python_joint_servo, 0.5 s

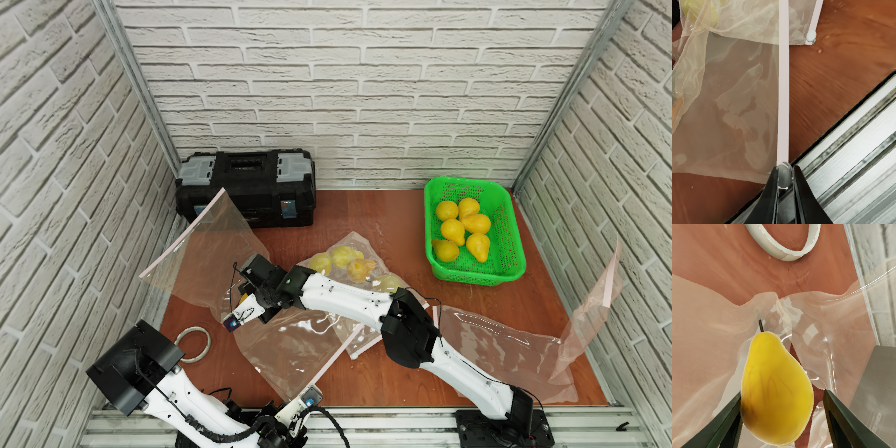R joints 63 153 139 -38 -2 -74, 288 283 50, 23 56 -79, 59 56 58, 66. L joints -124 70 26 -59 -42 -81, 36 156 52, 65 -23 -72, -61 -72 -32, 12. Camera -127 67 883, 63 -1 -78, -1 -100 0
right.servo_j([1.107, 2.665, 2.418, -0.666, -0.039, -1.299])
right.gripper.move(0.066)
left.servo_j([-2.157, 1.227, 0.460, -1.033, -0.741, -1.422])
left.gripper.move(0.012)

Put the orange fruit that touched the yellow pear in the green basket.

right.servo_j([1.106, 2.674, 2.411, -0.674, -0.032, -1.282])
right.gripper.move(0.060)
left.gripper.move(0.009)
